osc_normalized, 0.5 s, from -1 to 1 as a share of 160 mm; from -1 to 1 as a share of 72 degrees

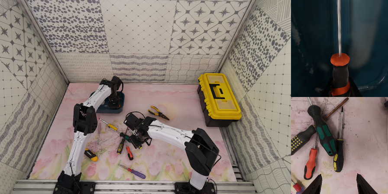R 229 -16 81, 18 14 -97, 62 -79 0, 59. L 501 155 26, 12 -1 -99, 99 -4 12, 25. Camera -119 -42 902, 63 -1 -78, 0 -100 1

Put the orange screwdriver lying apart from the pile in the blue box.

[-0.006, -0.002, -0.002, -0.001, 0.005, -0.001, -0.26, -0.005, 0.002, -0.013, 0.000, -0.004, 0.000, 0.78]
